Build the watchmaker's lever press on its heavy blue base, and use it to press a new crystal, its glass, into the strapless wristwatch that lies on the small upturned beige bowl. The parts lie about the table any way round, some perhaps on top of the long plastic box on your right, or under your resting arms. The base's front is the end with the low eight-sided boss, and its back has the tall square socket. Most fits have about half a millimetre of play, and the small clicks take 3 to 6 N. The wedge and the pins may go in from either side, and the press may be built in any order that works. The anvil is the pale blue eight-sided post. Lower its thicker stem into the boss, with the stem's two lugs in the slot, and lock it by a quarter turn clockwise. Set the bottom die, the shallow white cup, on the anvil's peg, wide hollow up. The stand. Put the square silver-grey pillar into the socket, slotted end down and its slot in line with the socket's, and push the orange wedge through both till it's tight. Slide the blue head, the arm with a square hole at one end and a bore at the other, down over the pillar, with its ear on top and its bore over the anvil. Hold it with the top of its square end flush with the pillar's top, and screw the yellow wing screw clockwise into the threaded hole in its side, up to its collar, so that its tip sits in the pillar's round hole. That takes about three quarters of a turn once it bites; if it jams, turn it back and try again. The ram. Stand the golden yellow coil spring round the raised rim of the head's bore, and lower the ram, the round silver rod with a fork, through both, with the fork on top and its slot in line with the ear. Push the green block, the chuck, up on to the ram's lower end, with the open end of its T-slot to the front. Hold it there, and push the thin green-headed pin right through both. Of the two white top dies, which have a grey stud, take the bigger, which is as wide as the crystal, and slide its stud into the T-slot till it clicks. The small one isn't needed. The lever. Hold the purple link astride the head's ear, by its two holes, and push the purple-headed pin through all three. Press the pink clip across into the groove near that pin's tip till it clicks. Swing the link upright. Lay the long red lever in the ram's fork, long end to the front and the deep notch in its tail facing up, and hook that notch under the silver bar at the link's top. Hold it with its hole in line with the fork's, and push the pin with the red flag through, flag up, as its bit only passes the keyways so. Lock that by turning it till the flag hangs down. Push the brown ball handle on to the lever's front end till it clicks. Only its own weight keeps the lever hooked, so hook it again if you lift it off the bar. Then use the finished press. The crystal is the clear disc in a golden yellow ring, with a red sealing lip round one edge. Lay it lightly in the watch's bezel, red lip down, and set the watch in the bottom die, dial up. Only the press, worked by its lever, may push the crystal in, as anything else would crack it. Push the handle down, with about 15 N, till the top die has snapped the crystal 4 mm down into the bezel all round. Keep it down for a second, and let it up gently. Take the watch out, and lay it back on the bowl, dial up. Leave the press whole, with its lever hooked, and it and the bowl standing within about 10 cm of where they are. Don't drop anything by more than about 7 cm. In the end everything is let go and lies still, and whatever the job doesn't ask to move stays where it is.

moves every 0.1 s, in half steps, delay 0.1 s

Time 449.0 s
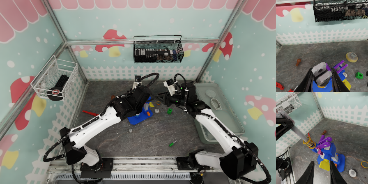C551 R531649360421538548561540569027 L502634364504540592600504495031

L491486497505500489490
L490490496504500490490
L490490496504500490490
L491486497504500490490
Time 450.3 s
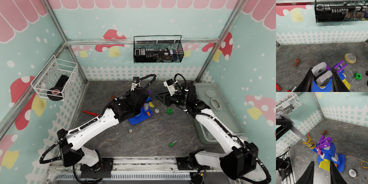C551 R531649360421538548561540569027 L501634363505538592600500495031

hold
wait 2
L499496501
L499496501
hold
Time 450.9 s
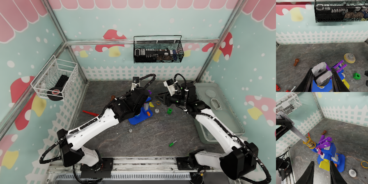C551 R531649360421538548561540569027 L501634363506538592600499494031

hold
hold
hold
hold
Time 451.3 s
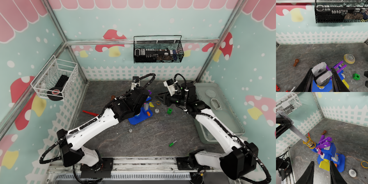C551 R531649360421538548561540569027 L501634363506538593600498495031

L500504500
L499506501
L497508503
L496510502
L497510500
L499510499
L499510499
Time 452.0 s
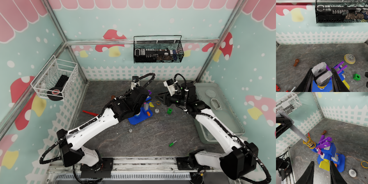C551 R531649360421538548561540569027 L500634364505538593600498495031

L499510499
L499510499
L500504500
hold
hold
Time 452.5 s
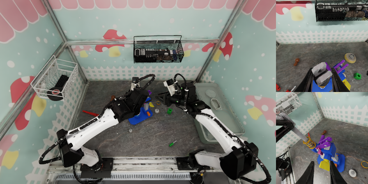C551 R531649360421538548561540569027 L500635364505538592600499495031

hold
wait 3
L500504500
L500506500501500499490
L500510500
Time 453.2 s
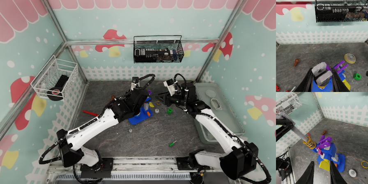C551 R531649360421538548561540569027 L500635364506538592600498495031

L501512501
L501510501
L501510501
L500512500
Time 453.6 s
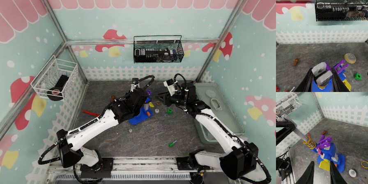C551 R531649360421538548561540569027 L500637364506537593600498495031

L500512500
L500508500
hold
hold
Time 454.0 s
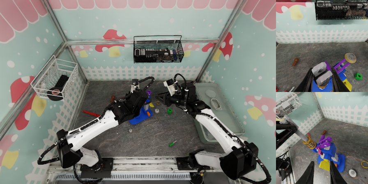C551 R531649360421538548561540569027 L500638364506537593600498495031

hold
L501508501
L503516503501500499490
L503524503
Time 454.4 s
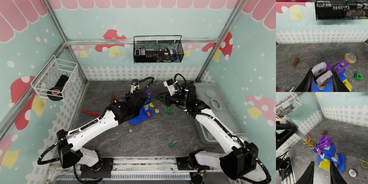C551 R531649360421538548561540569027 L500639364506537593600498495031

L504528501
L504526501
L504524501
L504524501
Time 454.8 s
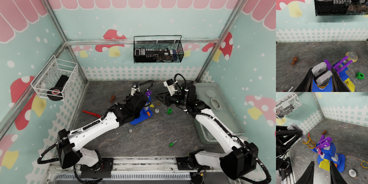C551 R531649360421538548561540569027 L500644364506537593600498494031

L504524501
L504524501
L504520501
L503516500
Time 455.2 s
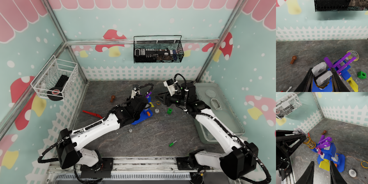C551 R531649360421538548561540569027 L500650364506538593600499494031

L503512500
L503512500
L503508500
L503508500500500500490
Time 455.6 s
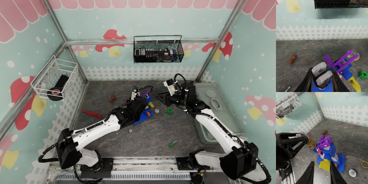C551 R531649360421538548561540569027 L500653364506537593600498494031

L500508500
L501508499
L501506499
L503506500
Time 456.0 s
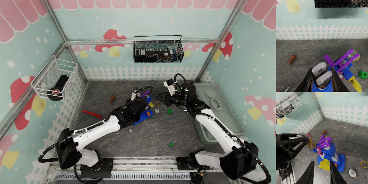C551 R531649360421538548561540569027 L500653364506537593600498494031

L503506500
L503506500
L503506500
L503506500
L501506501
L501506501
L503506500
L500506500
L500506500
L500506500
L500506500499500501514
L501506499499500501513
L499506499499500501510
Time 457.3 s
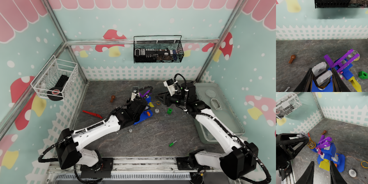C551 R531649360421538548561540569027 L500653364506536593600497494037

L499508499
L493504490497498503500
L491496483
L488492464496498504500
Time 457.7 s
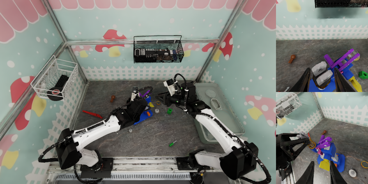C551 R531649360421538548561540569027 L500654364506537593600498495042

L485488447496498504500
L488484431490504507500
L487482427486510509500
L498494424479516513500
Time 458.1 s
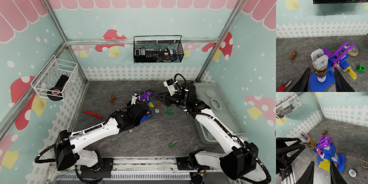C551 R531649360421538548561540569027 L501654356507540591600500492042

L515502420475522515500
L515504437479518510500
L524518440479518510500
L531530441479518510500
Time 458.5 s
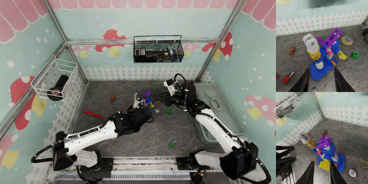C551 R531649360421538548561540569027 L504655346513549586598504482042

L541532440478520509500
L548538441476520510494
L551540444478520509494
L551538444478520509500
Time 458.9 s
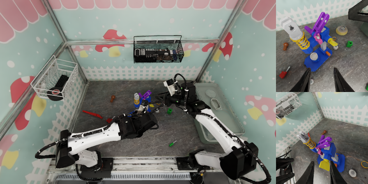C551 R531649360421538548561540569027 L510660339518557580596507474041

L551542444479520510500
L554540444479520510500
L554540446479520510500
L554542446478522509500
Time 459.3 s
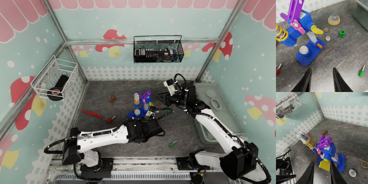C551 R531649360421538548561540569027 L519668330523565572593509463037

L554544446476522510500
L551540449479522510500
L555542448478522512500
L555544448478524512500
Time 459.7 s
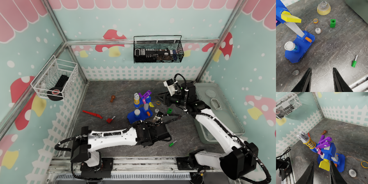C551 R531649360421538548561540569027 L529677322526574562587509452037

L555542451478524512500
L554546449478526515500
L557548449476528516500
L553546451476528516500
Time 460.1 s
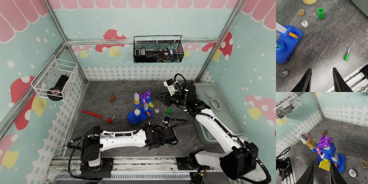C551 R531649360421538548561540569027 L538686316528581551582508443037

L553550451475530518500
L553554451474532519500
L546546455475530518500
L541550457475530518500
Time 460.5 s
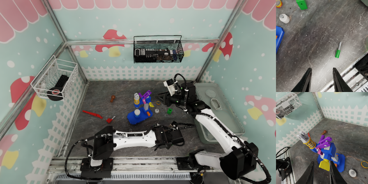C551 R531649360421538548561540569027 L547695311528588538574506433037

L534546461476530519500
L533542465478528518500
L519528474483522515500
L509524479485520513500
